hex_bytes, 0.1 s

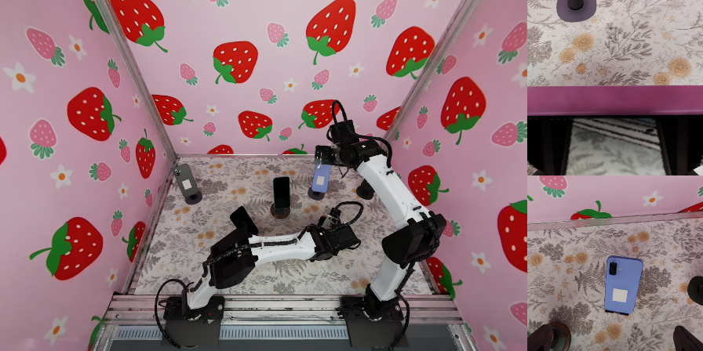R 258 590 573, 4 74 67, 100 2 -8, 95. L 228 763 335, 27 77 58, 89 3 -45, 71. Camera 888, 0 77 63, 100 0 0

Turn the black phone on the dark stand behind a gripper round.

8117E96F98A081D7A60008537F578E7BA80C81460A
